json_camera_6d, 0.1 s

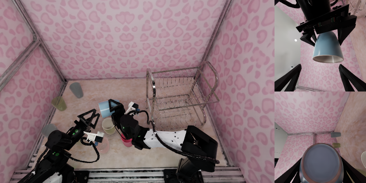R -133 77 736, -56 -62 56, -1 67 74, 79. L -206 110 690, 63 -71 32, -6 36 93, 94. Camera 875, -2 -64 -76
{"right": {"position": [-0.133, 0.077, 0.736], "rotation": [0.831, -0.408, 0.377, -0.006, 0.672, 0.741], "gripper": 0.079}, "left": {"position": [-0.206, 0.110, 0.690], "rotation": [0.772, 0.608, -0.186, -0.061, 0.362, 0.930], "gripper": 0.094}}

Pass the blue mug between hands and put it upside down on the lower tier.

{"right": {"position": [-0.117, 0.092, 0.708], "rotation": [0.824, -0.489, 0.288, 0.116, 0.642, 0.757], "gripper": 0.038}, "left": {"position": [-0.208, 0.125, 0.720], "rotation": [0.794, 0.488, -0.363, 0.009, 0.587, 0.810], "gripper": 0.094}}
